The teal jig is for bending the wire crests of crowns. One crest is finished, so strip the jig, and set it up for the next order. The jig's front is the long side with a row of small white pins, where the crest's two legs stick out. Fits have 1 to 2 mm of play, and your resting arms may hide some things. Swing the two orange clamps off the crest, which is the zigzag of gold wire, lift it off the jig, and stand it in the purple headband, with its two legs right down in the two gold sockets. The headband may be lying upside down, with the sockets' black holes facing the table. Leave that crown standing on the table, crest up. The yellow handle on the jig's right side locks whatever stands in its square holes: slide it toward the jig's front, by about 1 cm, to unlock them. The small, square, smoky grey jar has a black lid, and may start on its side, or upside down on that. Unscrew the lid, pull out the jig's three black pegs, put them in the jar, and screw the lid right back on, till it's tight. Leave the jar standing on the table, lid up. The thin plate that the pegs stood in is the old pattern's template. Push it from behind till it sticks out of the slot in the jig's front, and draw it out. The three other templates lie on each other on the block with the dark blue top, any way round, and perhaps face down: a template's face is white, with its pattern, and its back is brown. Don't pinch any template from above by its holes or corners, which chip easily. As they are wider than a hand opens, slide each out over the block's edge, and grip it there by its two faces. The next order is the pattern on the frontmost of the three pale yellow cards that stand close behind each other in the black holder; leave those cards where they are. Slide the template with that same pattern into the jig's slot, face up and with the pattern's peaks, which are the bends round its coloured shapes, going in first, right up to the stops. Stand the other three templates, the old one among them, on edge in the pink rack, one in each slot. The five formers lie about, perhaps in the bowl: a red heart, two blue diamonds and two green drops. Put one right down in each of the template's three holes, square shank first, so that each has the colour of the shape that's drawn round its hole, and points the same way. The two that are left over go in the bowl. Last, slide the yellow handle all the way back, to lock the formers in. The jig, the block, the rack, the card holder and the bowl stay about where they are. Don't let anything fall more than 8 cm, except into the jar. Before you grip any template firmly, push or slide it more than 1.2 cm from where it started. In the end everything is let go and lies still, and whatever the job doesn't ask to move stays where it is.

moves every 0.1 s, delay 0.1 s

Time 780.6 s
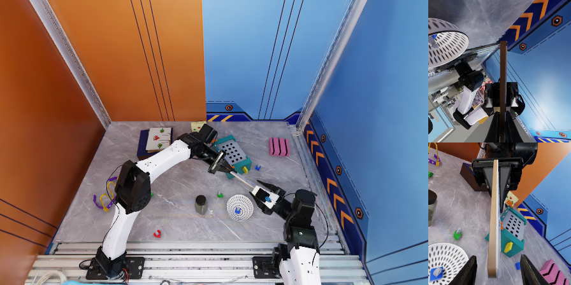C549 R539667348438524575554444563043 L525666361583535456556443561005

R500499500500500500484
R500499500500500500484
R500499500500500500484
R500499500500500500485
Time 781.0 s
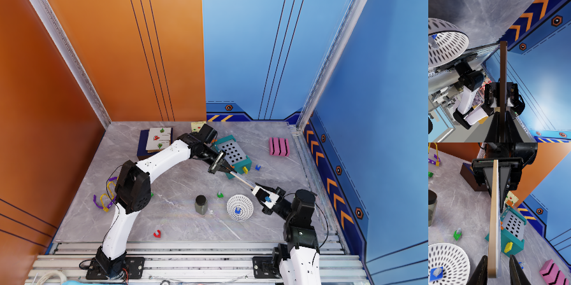C549 R539667348438524575554444563018 L525666361583535456556443561005

R500499500500500500488
R500499500500500500491
R500499500501500500495
hold
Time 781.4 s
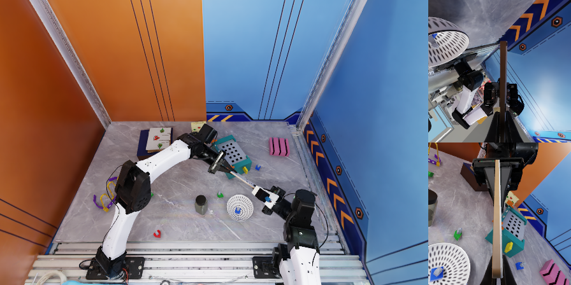C549 R539667348438524574554444563005 L525666361583535456556444561005

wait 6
L500500500501501500540
L500500500501501500540
L500499500500500500526
hold
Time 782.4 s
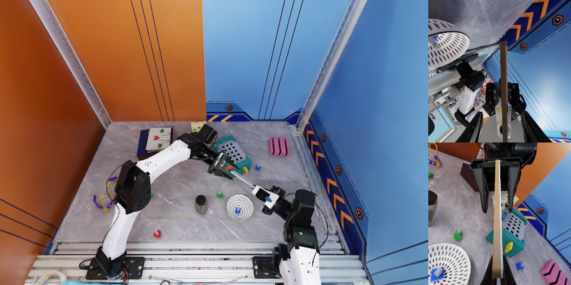C549 R539667348438523575555445563005 L525667361583535456556442559044

L501498501
L501498501
L501498501
L501498501
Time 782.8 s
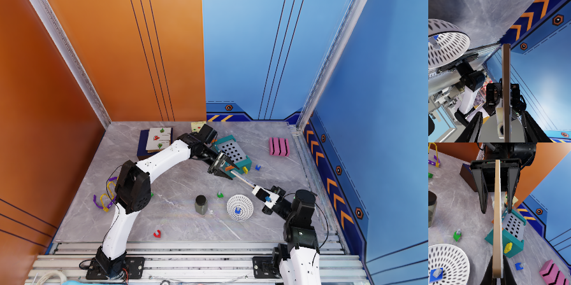C549 R539666348438523575555444563005 L525667361583535456556443560044

L501499501
L499500498499501501500
L496502494498502502500
L490500499
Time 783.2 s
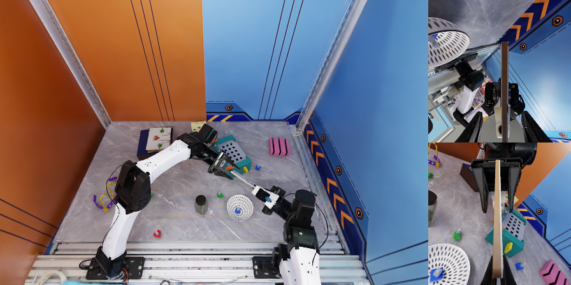C549 R539667348438523575554444563005 L524665361583535456556444560044

L485500504499501501500
L484499508
L484503509498499501500
L487505507
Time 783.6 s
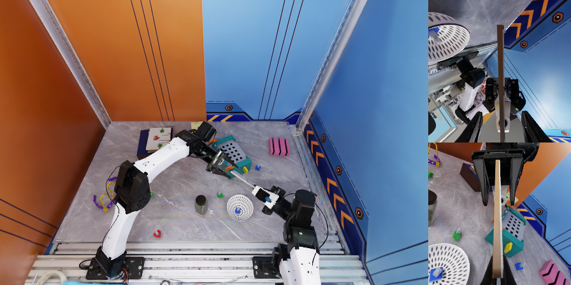C549 R539667348438523575554444563005 L522663362582536456556442559044

L489507506
L491505504498501500500
L491503506
L490505508
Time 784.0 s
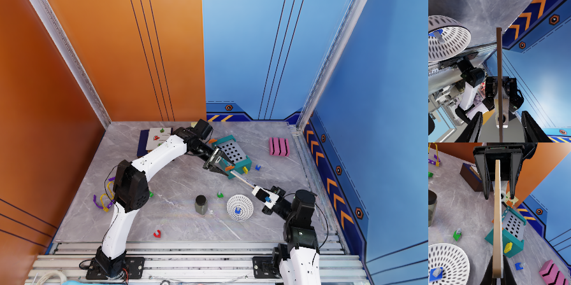C549 R539667348438523575554444563005 L520661363583536457556442559044

L490508508497500500500
L491513507496500501500
L494518505495500502500
L496518503495500502500
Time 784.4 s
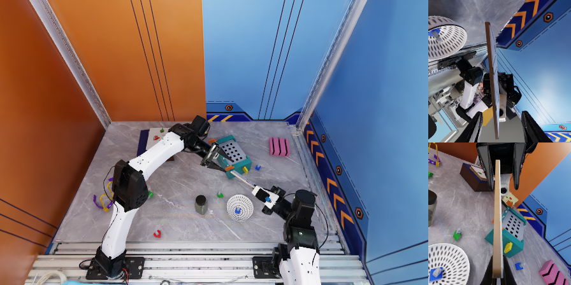C549 R539667348438523575554444563005 L518658365584535458555440558044

L497517503495500502500
L497517503495500502500
L497517503495500502500
L498517503495500502500
L498516502496500502500
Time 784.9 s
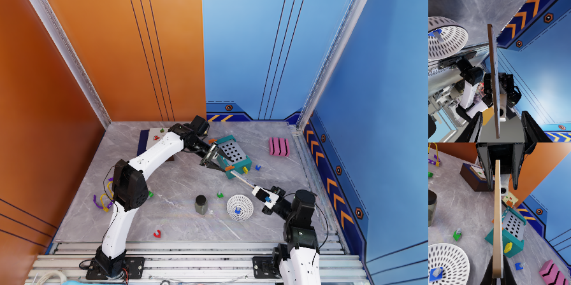C549 R539667348438523575554444563005 L517660365583535458555441559044

L499511500497501501500
L499504499
hold
L500497500
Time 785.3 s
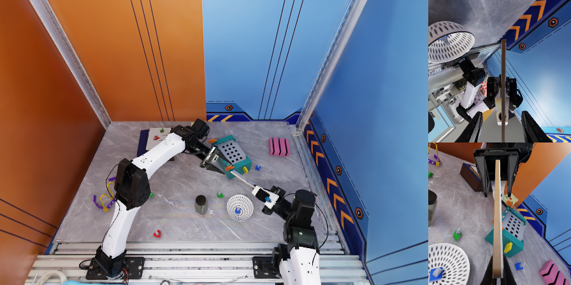C549 R539667348438523575554444563005 L517664365583535456556444561044

L501496500
L501496501
L501496501
L501496501
L500497501
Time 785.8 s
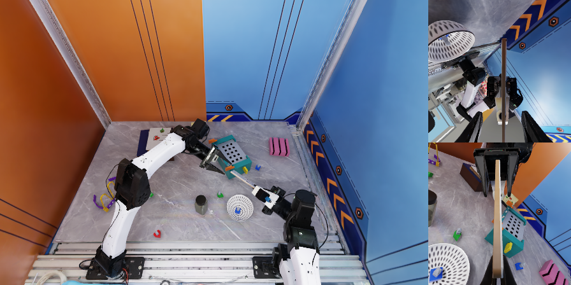C549 R539667348438523575554444563005 L517663365583535456556443560044

hold
hold
hold
R509495511500505502496
R518490523501510504496
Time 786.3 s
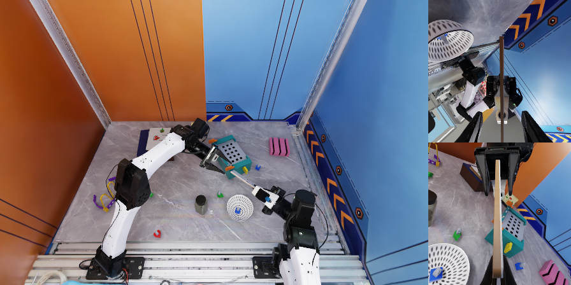C549 R540666349438523575555444562005 L517662365583535456556443560044

R524487530502513505496
R530489535500516506496
R532490537499517507496
R533491537497517507496
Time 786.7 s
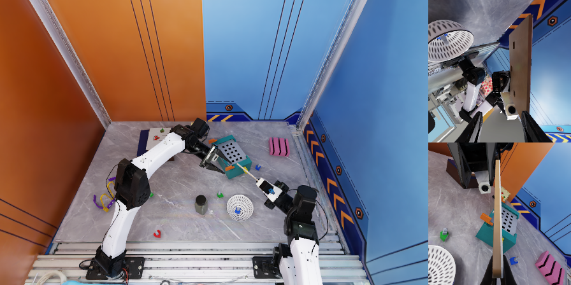C549 R547668357446523581565451558005 L517662365583535456556443560044

R534490539497518507496
R535485540498519506496
R534483539499518505496
R536484540499518506496
